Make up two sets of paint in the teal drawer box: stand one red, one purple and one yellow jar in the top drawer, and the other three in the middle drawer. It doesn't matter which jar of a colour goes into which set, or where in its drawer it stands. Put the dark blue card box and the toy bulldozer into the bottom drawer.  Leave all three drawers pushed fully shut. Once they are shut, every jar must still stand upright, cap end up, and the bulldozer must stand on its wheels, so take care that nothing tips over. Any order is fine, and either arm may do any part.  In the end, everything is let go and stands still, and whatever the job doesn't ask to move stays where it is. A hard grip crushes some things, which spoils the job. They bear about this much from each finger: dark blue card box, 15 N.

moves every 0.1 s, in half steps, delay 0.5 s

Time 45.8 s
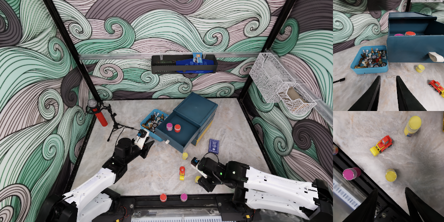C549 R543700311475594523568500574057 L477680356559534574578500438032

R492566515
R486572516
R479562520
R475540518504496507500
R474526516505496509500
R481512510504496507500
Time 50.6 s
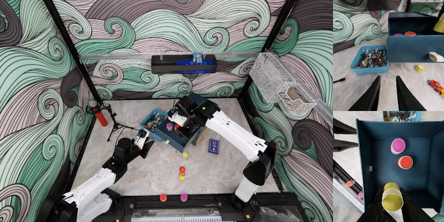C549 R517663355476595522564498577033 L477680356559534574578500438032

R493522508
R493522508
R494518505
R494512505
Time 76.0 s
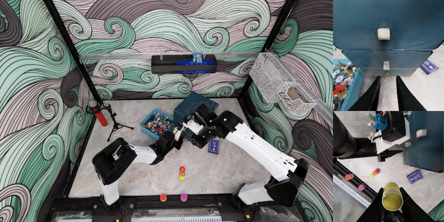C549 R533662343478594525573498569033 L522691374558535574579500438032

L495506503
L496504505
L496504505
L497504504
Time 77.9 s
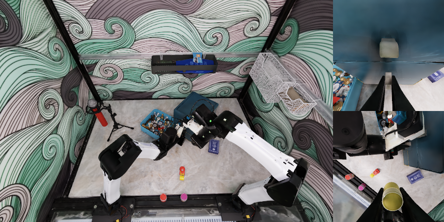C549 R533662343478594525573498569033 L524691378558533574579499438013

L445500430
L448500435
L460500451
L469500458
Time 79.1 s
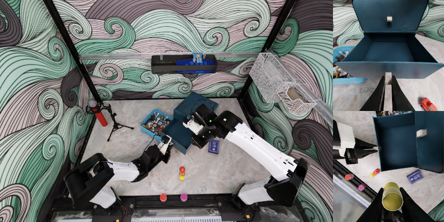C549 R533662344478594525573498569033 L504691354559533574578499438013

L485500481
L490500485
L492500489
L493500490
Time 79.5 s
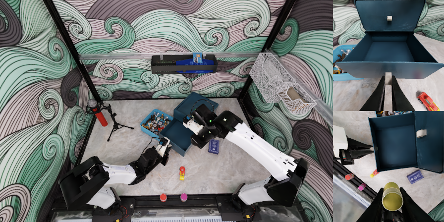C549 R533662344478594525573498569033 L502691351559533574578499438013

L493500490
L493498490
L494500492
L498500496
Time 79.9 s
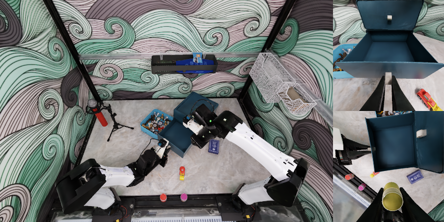C549 R533662344478594525573498569033 L500691349559533574578499438013

hold
hold
hold
R490506507 L500498500498500501520
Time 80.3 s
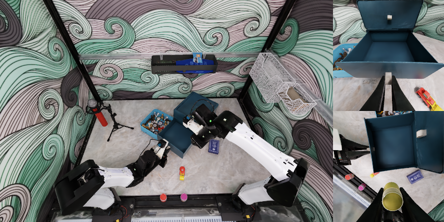C549 R533662344478594525573498569033 L500691348559533574579500438013

R480510517 L500498500498500501520
R462522536 L500500500498500501517
R447526550
R441518556
R435510561506500508490 L495500498
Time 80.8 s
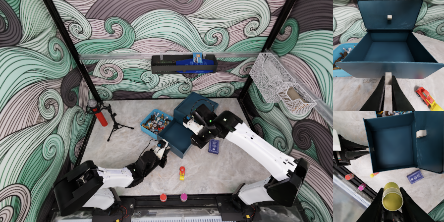C549 R533662344478594525573498569033 L500691348558533574579500438014

R432504563509500509490 L492500493
R428508565508500507490 L487498489
R443502550506500508490 L489500488
R444504548505500506490 L480506483
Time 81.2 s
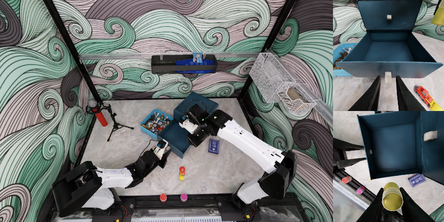C549 R528669348481596522573499569033 L499691348558534574578500438032

R440504550505500506490 L472506481
R430508560505500506490 L465504480496500505500
R443508546505500506490 L471506484
R445514541505500504490 L462506502492500506500
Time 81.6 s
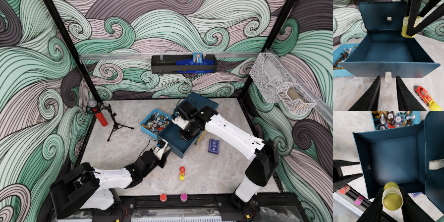C549 R520674358481596522573499569033 L499689347559533574578499438032

R441512542505500504490 L448512518491500509500
R443504541505500506490 L451512519491500509500
R459510529505500504490 L451514523494506505500
R478510509 L452518530496510505500
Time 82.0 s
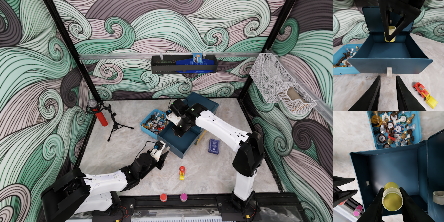C549 R512678366480595523573499568033 L496687345559531574578499438032

R482504505 L448518539497510504500
R484502504 L472516519499512503500
R488504499 L485512510500516500500
R489506497 L488504511504514498500
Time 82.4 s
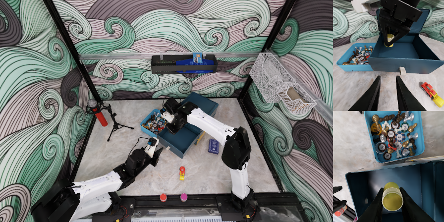C549 R505683373479595523573499569033 L488686349555534576581499441032

R491506496 L477502517505510497500
R493506495 L481502515505510497500
R493506495 L488498511505510497500
R493506495 L493498508505510497500
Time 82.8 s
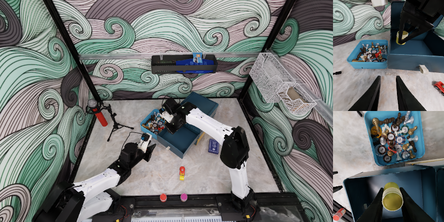C549 R504683375478594525573499569033 L479688355553537576582499443032

R496504497 L499498503505508497500
L498496505505508497500
L495496507505506497500
L489498510505504497500
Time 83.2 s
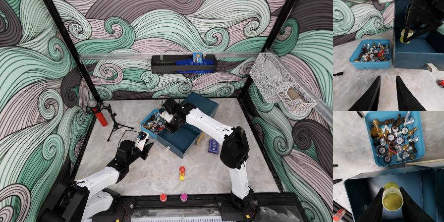C549 R503683375478594525573499569033 L474690358555537575581499442032

L491496509506506499500
L496494505506506499500
L501494502506506499500
L504494500505506497500
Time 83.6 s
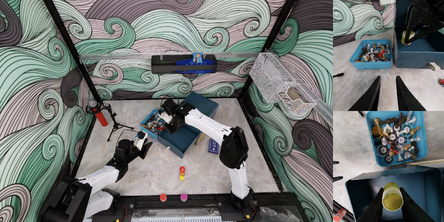C549 R502684374478594525573499569033 L473690359556536574580499440032

L504494500504504498500
L503496501
L503496501
hold
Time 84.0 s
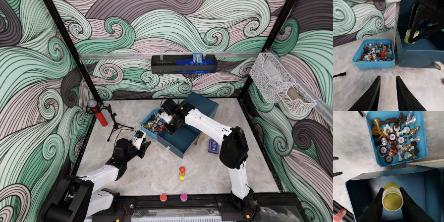C549 R502684374478594525573499569033 L471691360556536575580499440032

hold
hold
hold
hold
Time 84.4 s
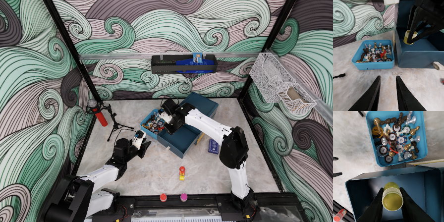C549 R502684374478594525573499569033 L471690360557535574580499439032

hold
R499510498
R497520499
R497536499
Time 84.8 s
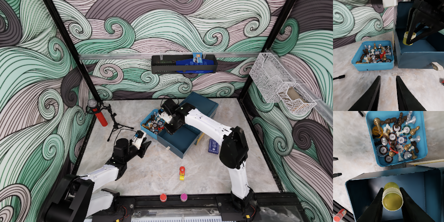C549 R502684374478594525573499569033 L472690361558534574579499439032

R494546501
R492542502
R488530504
R488510507505500506490
R488502507505500504490
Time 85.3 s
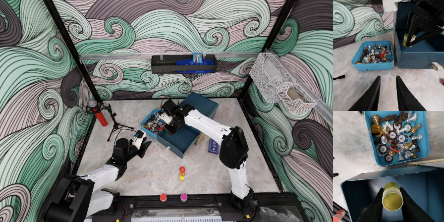C549 R503687374479595524573499569033 L472690361558534574579499438032

R490498503
R492494502
R494496501
R494496501
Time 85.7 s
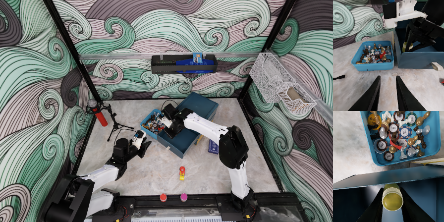C549 R503694373479595523573499569033 L472690361558534574579499438032

R496496500
R496496500
R498496501501502502519
R499496503501502502519
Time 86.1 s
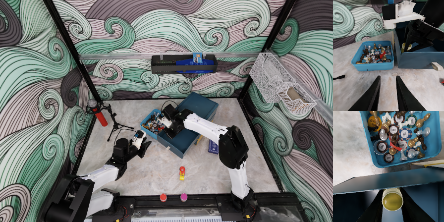C549 R502694374478595524573499569033 L472690361558534574579499438032

R499498503500500500518
hold
hold
hold
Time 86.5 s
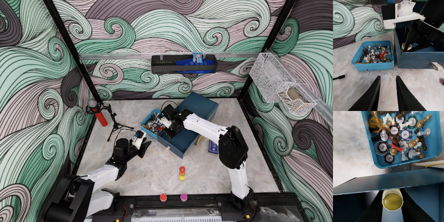C549 R502694373478594524573499569033 L472690361558534574579499438032

hold
R502484499
R502474499
R508448489
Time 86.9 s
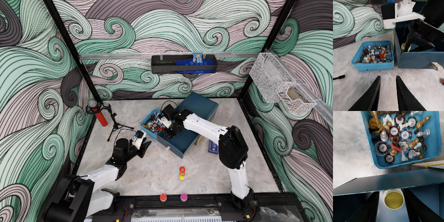C549 R502694374478594525573500568051 L472690361558534574579499438032

R515428481
R534422448
R550416419499496498500
R559424401
R560436399500496500500
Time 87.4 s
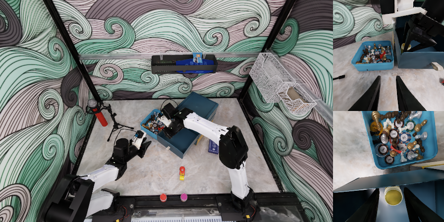C549 R501691374477594525573500568051 L472690361558534574579499438032

R555458408
R543482436
R542496435498498496500
R542500430
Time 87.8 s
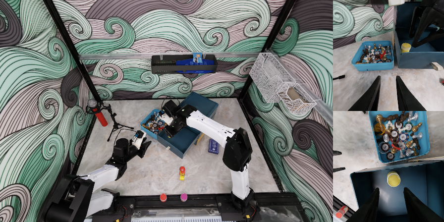C549 R504681368477594524572500569051 L472690361558534574579499438032

R549500413499498498500
R534488437
R531496439504500503500
R531512434503500501500
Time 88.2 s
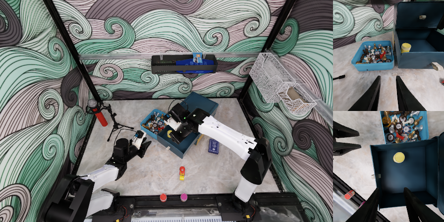C549 R511674355476594524570500571051 L472690361558534574579499439032

R536528418499498498500
R527516440
R519514447505500504506
R515522442505500504506
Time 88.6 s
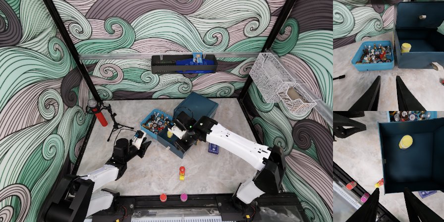C549 R516674344476594522568500573051 L471690361558534574579499439032

R517536425
R514524445
R511524449505504504500
R508528446505502504500
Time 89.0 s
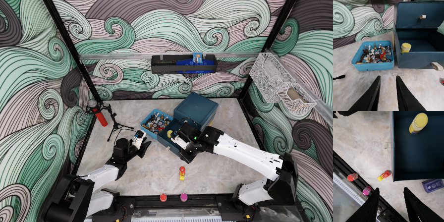C549 R520677333477595520566500575052 L471690361558534574579499439032

R508538430
R509528448
R504528452505504504500
R505530450505504504500
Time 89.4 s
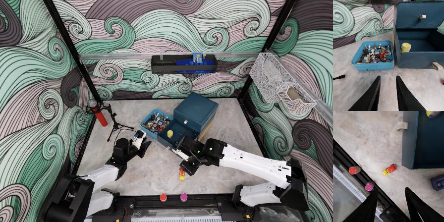C549 R522682322476595519564500577056 L471690361558534574579499439032

R505540436505502504500
R506530452503504505500
R505526463503508505500
R502522470504508507500
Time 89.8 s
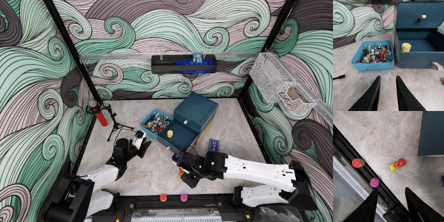C549 R522687311476595518561500579056 L471690361558534574579499439032

R504524469505506504500
R506522472505506504500
R506518481505506504500
R507518487504506503500
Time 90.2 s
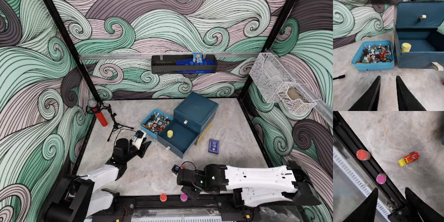C549 R522693300476595518558500581056 L471690361558534574579499439032

R507514496504506503500
R508514498503506501500
R510516497504504500500
R510518493
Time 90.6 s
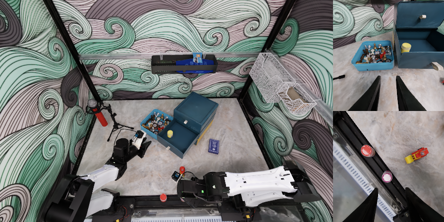C549 R521696294474595518558500582056 L471690361558534574579499439032

R511520492
R511520494
R512516501
R510514506504504498500
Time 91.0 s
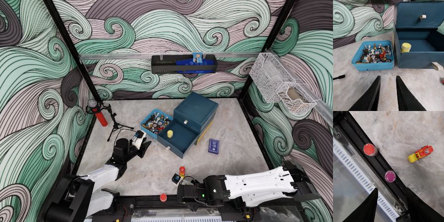C549 R521696292473595518559501581056 L471690361558534574579499439032

R512512510
R512512510
R512512510
R511512508
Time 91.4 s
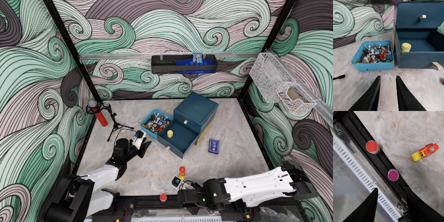C549 R521698289473595518558501581056 L471690361558534574579499439032

R511508508
R505502506
R502500504
hold
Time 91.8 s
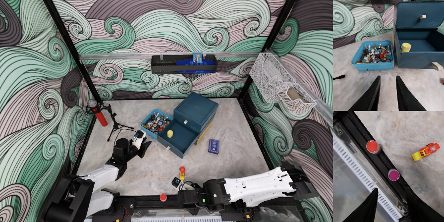C549 R521698289473595518558501581056 L471690361558534574579499439032

hold
hold
hold
R497508504
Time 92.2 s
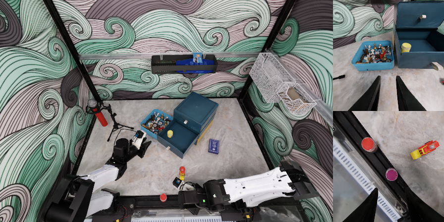C549 R522700290475595519559499581056 L471690361558534574579499439032

R496518505
R489542510
R482560516
R478570518500500500500
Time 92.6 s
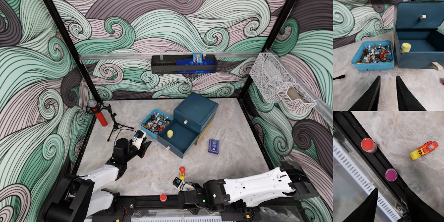C549 R522700290474595520559499581056 L471690361558534574579499439032

R473566514
R470546507500496504500
R471530504498494505500
R476516501500494504500
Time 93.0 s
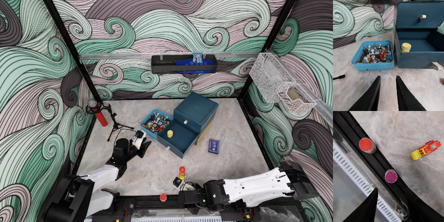C549 R522703291474594520560500580056 L471690361558534574579499439032

R487510500
R493508499
R499508498
R501510497
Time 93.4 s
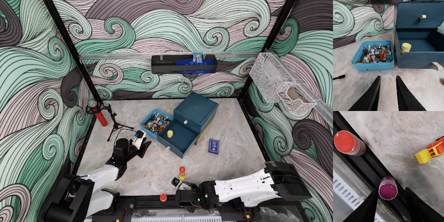C549 R520713294476595521561498579056 L471690361558534574579499439032

R502510499498496496500
R502508499
R502506499
R501502497497498499460
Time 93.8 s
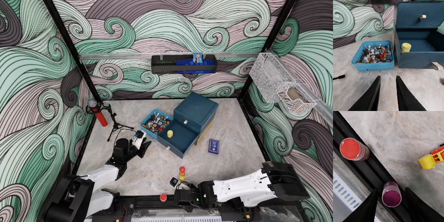C549 R518713294472594521561500579056 L471690361558534574579499439032

R500502496497500499460
R501502497499500498462
R499500498499500498468
R499500498499500498468
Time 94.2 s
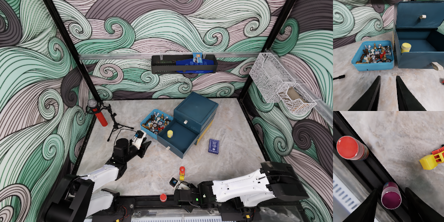C549 R518714294473594521560499580056 L471690361558534574579499439032

R501500497499500498468
R500488500
R500474500
R498440522
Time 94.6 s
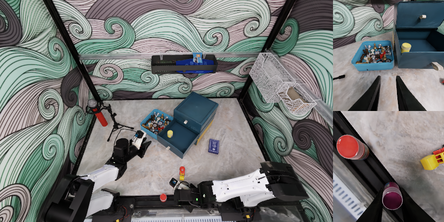C549 R518714294473594521559499580034 L471690361558534574579499439032

R489408544
R482382573501502506490
R484372585503498505490
R491378591
R496384590504492498490
R497390590503490496490
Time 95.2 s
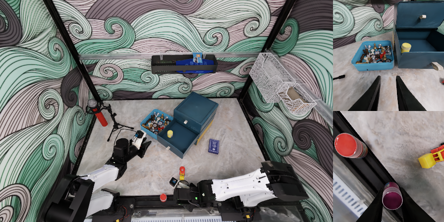C549 R519712295476595520560499580034 L471690361558534574579499439032

R498400591501490493490
R503420582499490494490
R504436572499490494490
R507448564500490496490
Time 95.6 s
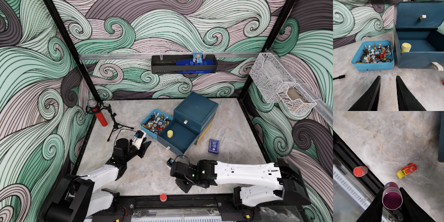C549 R514693311473594522564501576034 L471690361558534574579499439032

R504462541498490496490
R503470548500492500490
R504478559500492500490
R503480580
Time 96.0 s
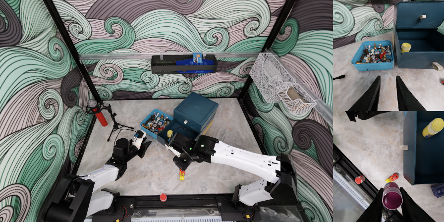C549 R512678328473594523565500576034 L471690361558534574579499439032

R500480561504496503490
R493494556504494503490
R486506555505494504490
R478514570503494505490
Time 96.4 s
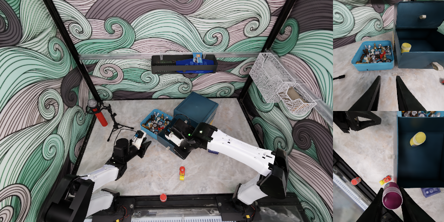C549 R513674337476595521564499577034 L471690361558534574579499439032

R482508559505496506490
R474508550506496508490
R470504538509496509490
R469506539507496510490
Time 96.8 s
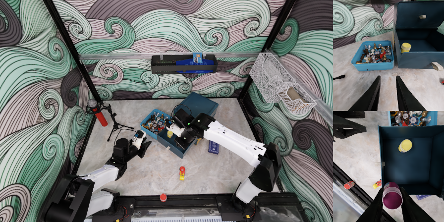C549 R514675348477595520564499577034 L471690361558534574579499439032

R471508540507498510490
R475502538507498510490
R477494533509498509490
R479486525509498509490
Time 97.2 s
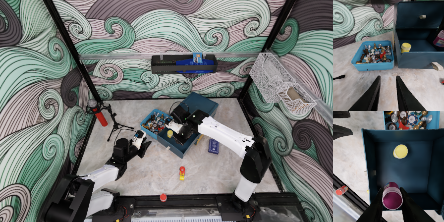C549 R513681356479596519564499577034 L471690361558534574579499439032

R481486519507498510490
R484490517506500508490
R484496517506500508490
R486502516505500506490
